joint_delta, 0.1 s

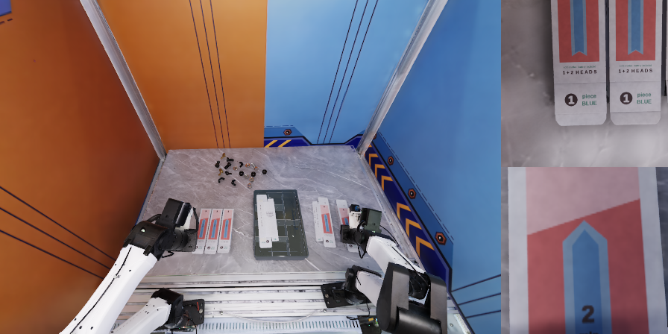R joints -25 59 15 -15 -6 -10, 213 -383 11, 51 -12 -85, -23 -97 0, 50. L joints -24 54 53 -68 -4 -14, 185 238 165, 35 -6 -93, -15 -99 1, 23. Camera -123 35 847, 67 -4 -74, -10 -99 -3

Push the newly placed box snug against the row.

R497511497538489498499 L507513522478503508499
